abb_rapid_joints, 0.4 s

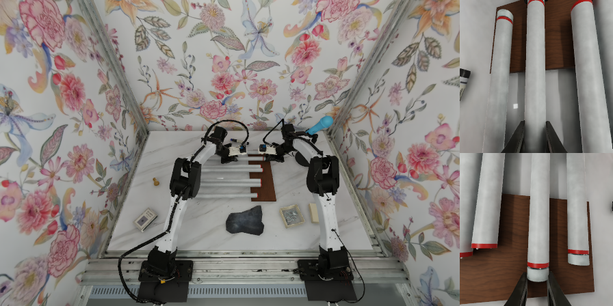R joints 8 146 126 -55 -31 -81, 533 -145 29, 15 54 -83, 98 0 18, 20. L joints -19 148 126 -41 31 69, 535 26 27, 20 -61 -77, -96 2 -27, 21. Camera -133 63 887, 63 0 -77, -1 -100 0
T_ROB_R: MoveAbsJ [7.9,145.8,126.3,-55.0,-30.9,-81.1], vmax, fine, tool0;
T_ROB_R: g_MoveTo 20.0;
T_ROB_L: MoveAbsJ [-19.2,148.1,126.5,-40.7,31.3,69.0], vmax, fine, tool0;
T_ROB_L: g_MoveTo 21.4;

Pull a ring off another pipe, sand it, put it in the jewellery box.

T_ROB_R: MoveAbsJ [6.9,145.1,125.6,-54.7,-30.6,-81.8], vmax, fine, tool0;
T_ROB_R: g_MoveTo 0.0;
T_ROB_L: MoveAbsJ [-18.7,147.7,125.9,-40.9,31.1,69.1], vmax, fine, tool0;
T_ROB_L: g_MoveTo 0.0;
